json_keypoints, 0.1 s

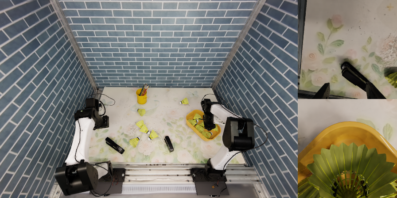R 290 -381 69, -9 -34 -94, -99 15 4, 29. L 247 348 189, 30 5 -95, 17 -99 0, 52. Camera -122 62 883, 64 0 -77, 0 -100 0
{"right": {"points": [300.3, -340.2, 181.9, 314.2, -384.1, 68.3, 265.4, -376.9, 70.3]}, "left": {"points": [211.1, 342.2, 303.4, 252.7, 312.4, 189.0, 240.7, 383.7, 188.9]}}

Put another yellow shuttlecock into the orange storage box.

{"right": {"points": [305.6, -340.7, 151.6, 307.9, -386.1, 40.1, 288.2, -383.0, 40.2]}, "left": {"points": [211.1, 342.2, 303.4, 252.8, 312.3, 189.0, 240.8, 383.9, 189.0]}}
